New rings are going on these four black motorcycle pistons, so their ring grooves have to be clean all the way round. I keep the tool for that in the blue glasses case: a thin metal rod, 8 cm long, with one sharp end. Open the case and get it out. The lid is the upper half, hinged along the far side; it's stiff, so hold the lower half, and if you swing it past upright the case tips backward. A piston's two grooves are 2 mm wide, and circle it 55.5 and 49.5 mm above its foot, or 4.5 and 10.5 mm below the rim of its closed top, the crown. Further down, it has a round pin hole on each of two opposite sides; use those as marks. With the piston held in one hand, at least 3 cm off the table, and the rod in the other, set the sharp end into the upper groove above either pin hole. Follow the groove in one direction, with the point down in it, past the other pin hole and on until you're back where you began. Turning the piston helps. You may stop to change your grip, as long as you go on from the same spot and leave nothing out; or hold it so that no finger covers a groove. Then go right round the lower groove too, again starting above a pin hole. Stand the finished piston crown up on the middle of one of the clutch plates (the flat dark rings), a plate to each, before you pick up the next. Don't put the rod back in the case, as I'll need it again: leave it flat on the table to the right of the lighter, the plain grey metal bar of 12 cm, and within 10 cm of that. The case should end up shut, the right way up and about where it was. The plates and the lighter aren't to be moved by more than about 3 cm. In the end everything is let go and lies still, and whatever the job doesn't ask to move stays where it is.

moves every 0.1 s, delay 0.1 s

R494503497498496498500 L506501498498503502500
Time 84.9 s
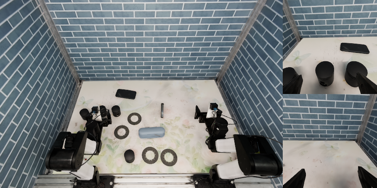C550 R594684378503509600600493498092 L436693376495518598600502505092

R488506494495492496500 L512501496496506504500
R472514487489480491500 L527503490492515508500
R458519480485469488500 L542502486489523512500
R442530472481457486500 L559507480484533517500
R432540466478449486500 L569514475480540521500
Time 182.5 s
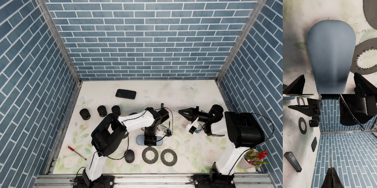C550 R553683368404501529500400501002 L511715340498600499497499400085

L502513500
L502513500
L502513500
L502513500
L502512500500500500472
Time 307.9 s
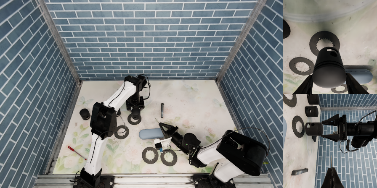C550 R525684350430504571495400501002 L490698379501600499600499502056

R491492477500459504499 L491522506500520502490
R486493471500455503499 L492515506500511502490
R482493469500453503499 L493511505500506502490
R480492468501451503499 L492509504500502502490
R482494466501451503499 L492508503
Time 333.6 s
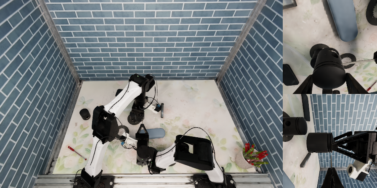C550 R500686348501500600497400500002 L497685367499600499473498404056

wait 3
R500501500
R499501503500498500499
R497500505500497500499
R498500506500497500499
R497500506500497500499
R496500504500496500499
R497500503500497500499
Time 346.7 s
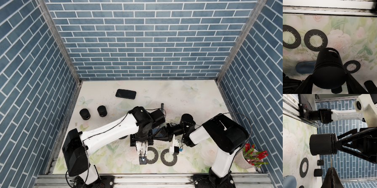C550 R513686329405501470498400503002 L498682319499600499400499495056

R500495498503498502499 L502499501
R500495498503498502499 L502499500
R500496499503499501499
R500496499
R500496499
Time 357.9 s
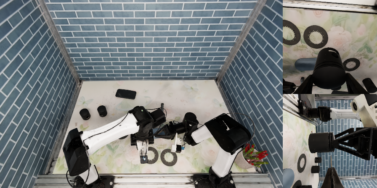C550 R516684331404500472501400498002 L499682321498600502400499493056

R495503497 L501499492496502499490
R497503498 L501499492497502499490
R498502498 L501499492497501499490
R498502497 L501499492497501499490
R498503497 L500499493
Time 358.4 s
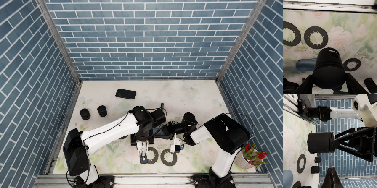C550 R515684331404500472501400498002 L499682321499600501400499495056

R498502498 L499499495
R499502499 L499499497
L499499498
hold
hold
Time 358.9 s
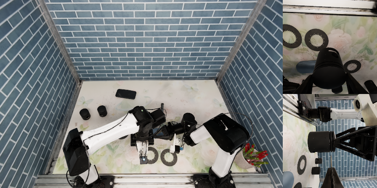C550 R514684330404500471500400500002 L499682319499600499400499495056

hold
R499501497
R498501495500498500499
R497500494
R498500495
R499500496500498500499
R499500496
R499500497
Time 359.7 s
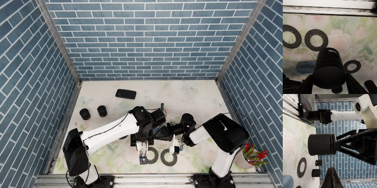C550 R513684328405500469500400500002 L499682319499600499400499495056

R500500498
hold
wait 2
R501500498 L500500501500491500490
R501499498 L500500501500483500490
R501499498500499500499 L500500501500467500490
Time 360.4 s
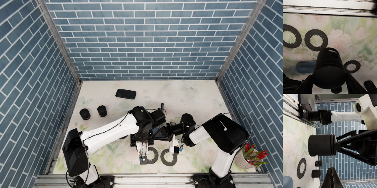C550 R513684328405500469500400500002 L498682319499600499400499490056

R502499497 L500500501500455500490
R502499497500498500499 L500500501500446500490
R502499497 L500500501500441500490
R503499496 L500500501500439500490
R503499496500497500499 L500500501500438500490
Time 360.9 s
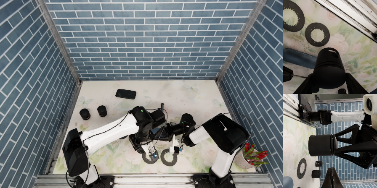C550 R513684328405500468500400500002 L498682319499600499422499437056

R502499496 L500500501500437500490
R502499497 L500500501500437500490
R501499497 L501500501501437500490
R501499497 L501500501501437500490
R501499497 L501500502501437500490
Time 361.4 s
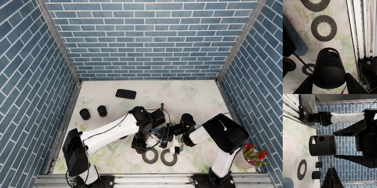C550 R513684327406500467500400500002 L498682319499600499477499403056

R501499498 L501500502501437500490
R501499498 L501500502501445500490
L501500502501454500490
L501500502501469500490
L501500502501481500490
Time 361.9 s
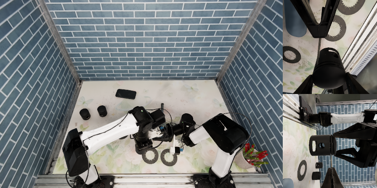C550 R513684327406500466500400500002 L499682319498600499543500410056

L501500502501489500490
L501500502501494500490
L501500502501496500490
L501500502
L501500502
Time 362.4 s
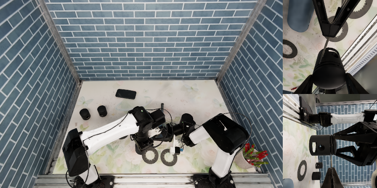C550 R513684327406500466500400500002 L498682319498600499552500414056

L501500502
L501500502
L501500502
L501499502
L501500501
hold
R499500500
R499500499 L501499501
L501500501500493499490
L501500501500484499490
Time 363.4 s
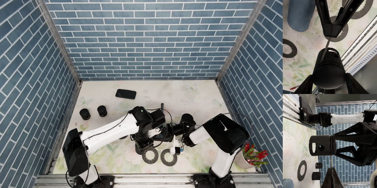C550 R513684326406500466500400500002 L499682319498600499553500415056

L501500501500468499490
L501500501500455500490
L502500500500446500490
L501500500500441500490
L501499501500439500490
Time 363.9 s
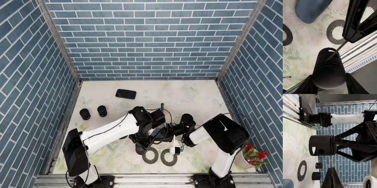C550 R513684326406500466500400500002 L499682319498600499586501448056

L501500501500438500490
L501500501500438500490
L501500501500437500490
L501500501500437500490
R501500501 L501499500500437500490
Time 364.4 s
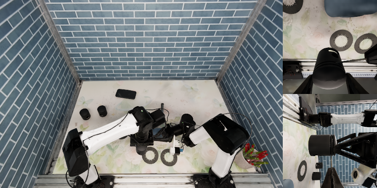C550 R513684327406500466500400501002 L499682319499600498599501511056

L501500500500437500490
L500500501500437500490
R501500501 L500500501500445500490
L499500501500453501490
L499500501501469501490
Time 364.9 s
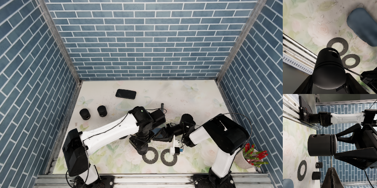C550 R513684327406500466500400500002 L500682319500600498566502576056

L498500501501481501490
L498500501501489501490
L498500502501494501490
L497500502501496501490
L497500502501497501490
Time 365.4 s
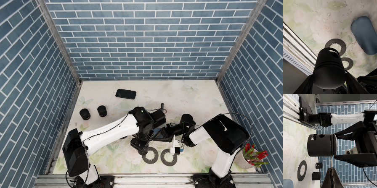C550 R513684326406500466500400500002 L500682318500600498554502584056

L497500502
L497500502
L497500502
L497500502
L497500502
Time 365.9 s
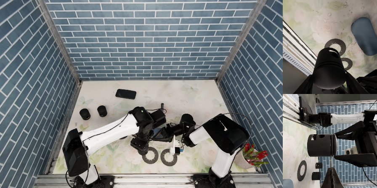C550 R513684327406500466500400500002 L500682319500600498552501585056

L498500501
L498500501
L498500501
L498501501
R506501505500503500499
R512501510500506500499
R518501513500510500499 L498501504499503501490
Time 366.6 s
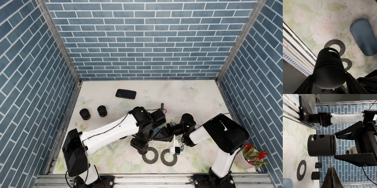C550 R515684328406500467500400499002 L499682320499600500552500586056

R522502514499513499499 L500501506498507500490
R521501514499518499499 L501501512497513500490
R520498515500522500499 L503502517497519500490
R514499515500528500499 L504503525497527500490
R511500518500534500499 L505504529497533500490
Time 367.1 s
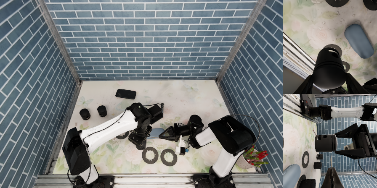C550 R523685330402500482500400500002 L497681327499600501561500580056

R505498520500539500499 L505505531497538500490
R502497522500541500499 L505504531497541500490
R498497523500542501499 L505504529497544500490
R499499526500543501499 L505504528497545500490
R500500528499544501499 L505504526496546500490
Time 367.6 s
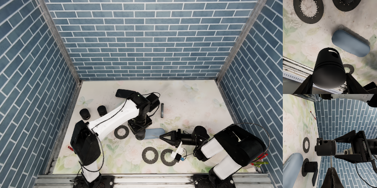C550 R521686330402502517498400500002 L497682341499600501588501548056

R501498529500546501499 L506505525496546500490
R502496529501546502499 L506505524496547500490
R504496530501547502499 L506505523497548499490
R507496532500547502499 L506505521497549499490
R506497532500547502499 L506505520497549499490
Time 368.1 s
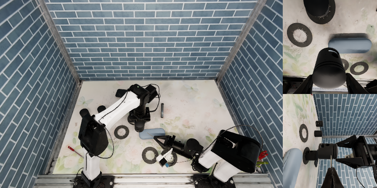C550 R515687330412503548496400499002 L496683351498600501600502504056

R504495532500547503499 L507505519497549499490
R504499530500546502499 L507506519497549499490
R506500527499546502499 L507506518496550499490
R506502525499545501499 L507506517497550499490
R506503521499543500499 L507506515497551499490
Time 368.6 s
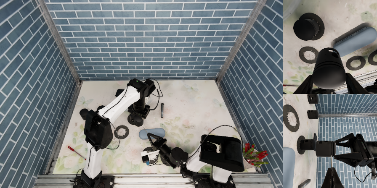C550 R507686335438500579498400499002 L496683360498600501587502451056

R505505518499541500499 L507506512496551499490
R505506518498540499499 L508505511496551499490
R503506518498539498499 L509506511496551498490
R504506519498536497499 L509507508496547498490
R506507518499532497499 L509507505496543498490
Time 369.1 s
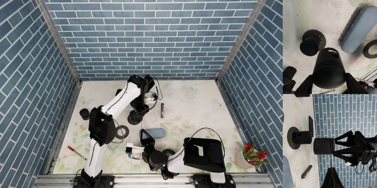C550 R498685342477499597502400499002 L495683366497600501542502409056

R509509516499526495499 L509506503496535498490
R511508515498522495499 L509506502497528497490
R514505513498516496499 L510506501497519497490
R515504513499513498499 L510507500497512497490
R515505509499510498499 L511507500497508497490
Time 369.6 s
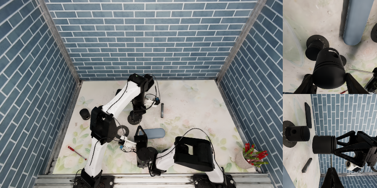C550 R497686347493500600499400499002 L494683367496600502514502401056

R512505505499508499499 L511507500497505497490
R511503502499508499499 L511507500497504496490
R510502502499507500499 L511506500497503496490
R510502502500507500499 L511506499497502496490
R510501502500507500499 L509504499498501497490
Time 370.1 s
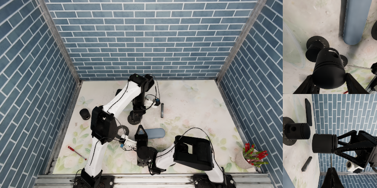C550 R497687348495500600497400500002 L495684368497600500510500401056

R509501502500507501499 L507501499499501497490
R507500501500505501499 L505499499
R505500501500503501499 L504498500
R503500500 L502499500
hold
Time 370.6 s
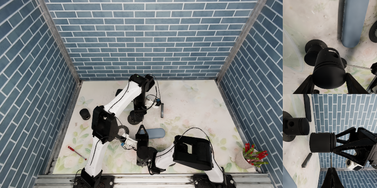C550 R500687348501500600497400500002 L496685367499600499510499400056

hold
hold
hold
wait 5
R500501500
hold
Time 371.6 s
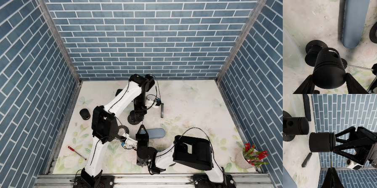C550 R500687348501500600498400500002 L497685368499600499510499400056

R499501503500498499499 L499498500
R497502505 L500498500
R496501506500497499499 L500498500
R496501506500496500499 L500498500
R495501505500496500499 L499498500
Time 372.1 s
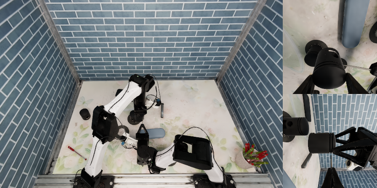C550 R500687350500500600498400500002 L497685368499600499510499400056

R496501503500497499499 L499498500
R496501502 L500498500
R496501501 L500498499
R496501501 L500498499
R496501501 L500498499
R496501501 L500498499
R497501501
R497501501 L500498499
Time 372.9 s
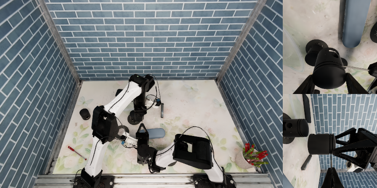C550 R499687350499500600498400500002 L496685368498600499510500400056

R497501501 L501498499
R497501500 L501498499
R498501500 L501498498
R498501500 L501498498
R498501500 L501498498
R498501500 L501498498
L501499498
L502499498
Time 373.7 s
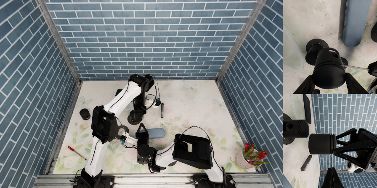C550 R499687351498500600498400500002 L496685368498600500510500400056

L502500498
L501500500
hold
L501500500499492500490
R500500501500500500499 L501500500499484500490
L501500500500470500490
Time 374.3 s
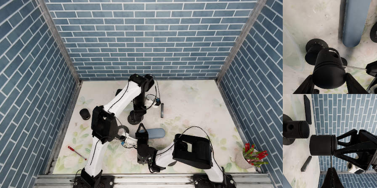C550 R498687351497500600497400500002 L496685368498600499514499401056

R500501500 L502501500500458499490
L503501501500450499490
R499501498 L504501502501446499490
R499501498 L504501504501444499490
R500501498 L505501505502443499490
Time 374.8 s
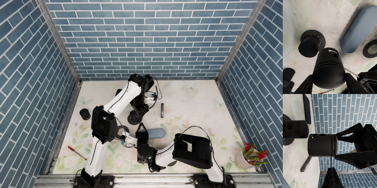C550 R499687351498500600498400500002 L495684366497600497563499422056

R500501498 L506501507503442499490
R500501497 L507501508504441499490
R499501497 L508502510505448498490
R499501497 L508502511505457498490
R498501497 L508502511505471498490
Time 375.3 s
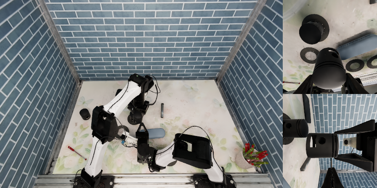C550 R499687351499500600497400500002 L494684365496600494595502469056

R498501497 L507502511505482498490
R498501497 L507502511505490498490
R498501497 L507502511505494498490
R498500497 L507502511505496498490
R498500498 L507502511505497498490
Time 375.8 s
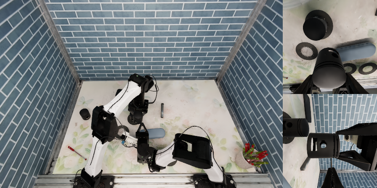C550 R499688351499500600496400500002 L494684365496600494599503487056

R498499498 L507502511505498498490
R498498498 L507501510504499498490
R498498499 L506501507503500498490
R498498499 L505501505
R498498499 L504502503
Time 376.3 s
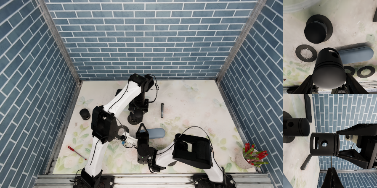C550 R500688351499500600496400500002 L495684367497600498599503490056

R498498499 L504502502
R497498499 L503502501
R497498500 L503502500
R498498501 L501501497
R500498502 L500502493496501500490
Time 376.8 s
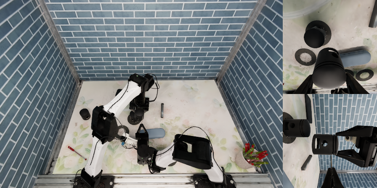C550 R498688349495500600496400500002 L498684370501600503599500490056

R505498505500503502499 L495502490495501502490
R511499506500506501499 L488503492495500505490
R512499505500507501499 L483503496497499507490
R512499505500507501499 L485503497497499507490
R512499505500507501499 L485503496497499506490
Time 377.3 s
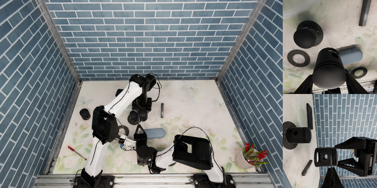C550 R495688349490500599497400500002 L501684368505600501599495488056

R511499505500507500499 L486503496497499506490
R511500505500507500499 L486504496497499506490
R511500504500507500499 L487504496497500506490
R511500504500506500499 L487504495497500506490
R510501504500506499499 L488504493496500506490
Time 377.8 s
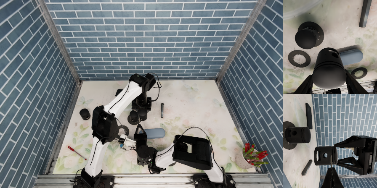C550 R496687349493500600498400500002 L500684370504600503599497488056

R506501503500503499499 L492504490495500505490
R497501500 L499504487494501502490
R486501493500492498499 L506503494497501499490
R483502491500491498499 L507503499
R485501493500492499499 L508502501500501497490
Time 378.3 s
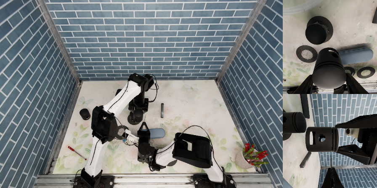C550 R502687352503500600499400500002 L495684367496600498599503490056

R488501495500493499499 L508501502501501497490
R493501498500496499499 L507500503502501497490
R496501500 L505500504502500498490
R498501500 L504500504502500498490
R498501500 L505499505503500498490
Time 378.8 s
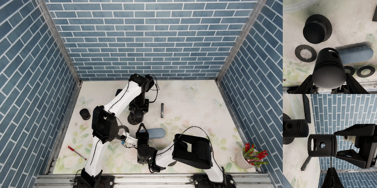C550 R499687351499500600498400500002 L495685367497600497599503489056

R498501500 L504499505503500498490
R499500492499501499499 L504499505502500498490
R499498484499504499499 L505499505503500498490
R500498480499504500499 L505499506503507497490
R502498480500504500499 L506498507504514497490
R506498486500505501499 L505498507503528496490
R509498490500506501499 L504497508504538497490
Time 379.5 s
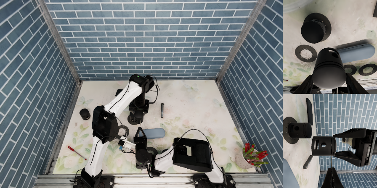C550 R496688344496500600496400500002 L496685366497600495598502478056

R510498494500506502499 L503497508503553497490
R510498496500506502499 L502497508504563497490
R509498501500505502499 L502497508503571497490
R509499505500505503499 L502498508503575497490
R509499509500505503499 L502497509504570497490
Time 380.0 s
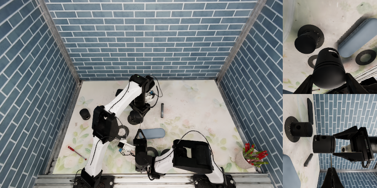C550 R496688342497500600495400500002 L496685366497600495566498425056

R508499511500505503499 L502497508504562497490
R508499510500505503499 L502497508504544497490
R507499511500504503499 L502497508504533498490
R506498511500503503499 L502496509504526498490
R505498511500503503499 L502496509504521498490
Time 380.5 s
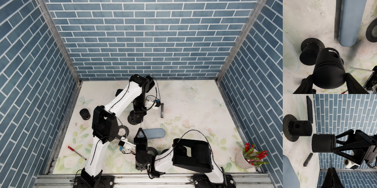C550 R497688344498500600495400500002 L496686366497600495509495401056

R505498511500503502499 L502496509504514498490
R505498511500503502499 L502496509504508498490
R505498509500503502499 L502496508504504498490
R505498507500504503499 L502496509504502498490
R504498505500504503499 L502496509504501498490
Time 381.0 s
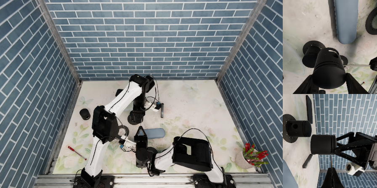C550 R498688347498500600495400500002 L496686366497600495495495400056

R504498504500504503499 L502496508504500498490
R505498504500504502499 L503496508504500498490
R506498504500504502499 L503496507504500498490
R506499503500503502499 L502497506503500499490
R505499503500503502499 L501498503
